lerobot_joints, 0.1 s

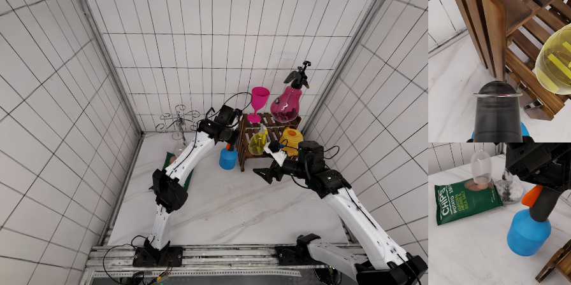R joints 17 62 64 -33 -33 -21, 278 -118 318, 52 73 -44, 83 -56 5, 92. L joints -36 121 133 -58 -1 1, 449 -20 290, 57 -40 -72, -59 -81 -2, 29. Camera -117 84 894, 65 -2 -76, -1 -100 2
{"right_j1.pos": 17.4, "right_j2.pos": 61.6, "right_j3.pos": 63.9, "right_j4.pos": -33.3, "right_j5.pos": -32.7, "right_j6.pos": -20.9, "right_grip.pos": 100, "left_j1.pos": -36.5, "left_j2.pos": 121.2, "left_j3.pos": 133.2, "left_j4.pos": -57.7, "left_j5.pos": -0.9, "left_j6.pos": 0.8, "left_grip.pos": 31}

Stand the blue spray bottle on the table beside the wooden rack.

{"right_j1.pos": 17.4, "right_j2.pos": 61.6, "right_j3.pos": 63.9, "right_j4.pos": -33.3, "right_j5.pos": -32.7, "right_j6.pos": -20.9, "right_grip.pos": 100, "left_j1.pos": -40.3, "left_j2.pos": 128.0, "left_j3.pos": 140.2, "left_j4.pos": -57.3, "left_j5.pos": -20.6, "left_j6.pos": -16.7, "left_grip.pos": 0}
